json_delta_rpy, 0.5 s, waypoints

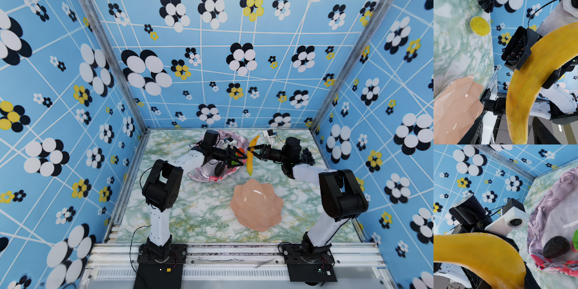R 399 -86 216, 32 95 -7, 42 -20 -88, 24. L 350 -46 198, -16 -97 -20, 2 -21 98, 53. Camera -123 72 888, 64 0 -77, 0 -100 -1

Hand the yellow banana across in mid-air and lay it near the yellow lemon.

{"right": {"position": {"x": 21.0, "y": -73.2, "z": -30.4}, "rotation": {"roll": -15.9, "pitch": 5.3, "yaw": -6.7}, "grip": 0.00}, "left": {"position": {"x": 22.4, "y": 37.7, "z": -4.4}, "rotation": {"roll": 15.3, "pitch": -5.7, "yaw": 9.2}}}
